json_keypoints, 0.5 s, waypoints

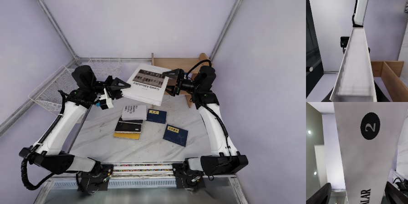R 338 -127 485, 31 95 0, -1 1 -100, 80. L 272 47 486, -12 -99 -1, 0 1 -100, 36. Camera -56 -61 795, 63 -1 -77, -1 -100 1
{"right": {"points": [301.5, -240.9, 484.8, 338.8, -127.1, 535.2, 337.4, -126.2, 435.3]}, "left": {"points": [285.7, 165.9, 487.6, 271.7, 47.1, 458.3, 272.0, 46.4, 514.1]}}

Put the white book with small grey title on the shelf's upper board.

{"right": {"points": [306.8, -240.5, 482.6, 344.6, -126.9, 533.4, 342.7, -125.7, 433.1]}, "left": {"points": [286.3, 166.4, 487.3, 272.7, 47.3, 475.9, 272.8, 47.0, 495.9]}}
